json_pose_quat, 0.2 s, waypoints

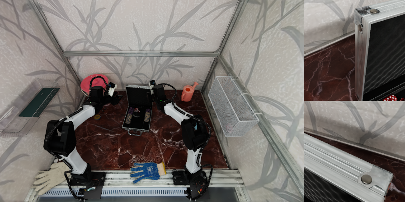R 517 -74 209, 83 33 -45, 37 -93 0, 57. L 502 169 203, 75 -49 -44, -54 -84 1, 57. Camera -123 -73 886, 64 -1 -77, -1 -100 0
{"right": {"position": [0.517, -0.074, 0.209], "rotation": [0.099, -0.836, -0.161, -0.515], "gripper": 0.057}, "left": {"position": [0.502, 0.169, 0.203], "rotation": [0.153, 0.814, -0.236, 0.508], "gripper": 0.057}}

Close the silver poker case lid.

{"right": {"position": [0.518, -0.073, 0.209], "rotation": [0.104, -0.835, -0.165, -0.515], "gripper": 0.056}, "left": {"position": [0.520, 0.134, 0.211], "rotation": [0.165, 0.809, -0.259, 0.501], "gripper": 0.058}}
